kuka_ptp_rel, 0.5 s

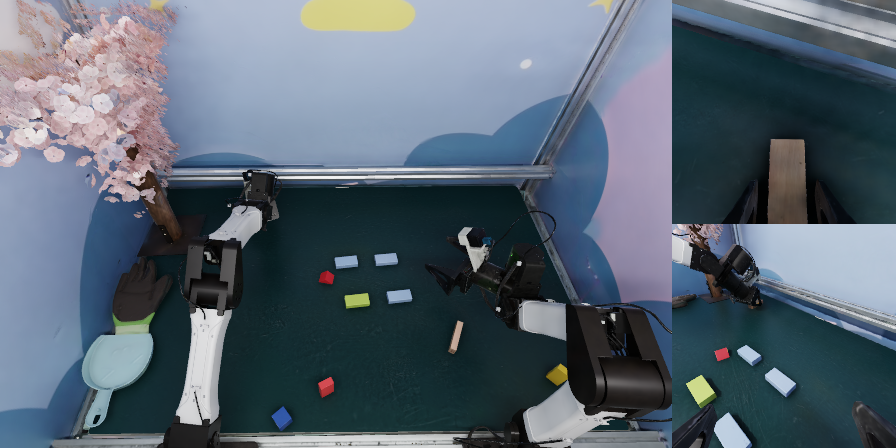R joints -4 91 34 41 -52 -13, 387 -201 149, 65 73 -19, 74 -67 -2, 95. L joints -7 150 123 -23 -19 -20, 644 279 14, 65 25 -72, 35 -94 -1, 42. Camera -112 56 876, 63 -1 -77, -1 -100 0

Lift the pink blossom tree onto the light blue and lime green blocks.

R: GRIP(95.6)
L: PTP_REL {A1 3.00, A2 -16.81, A3 -32.40, A4 27.88, A5 -0.95, A6 6.05}
L: GRIP(96.0)
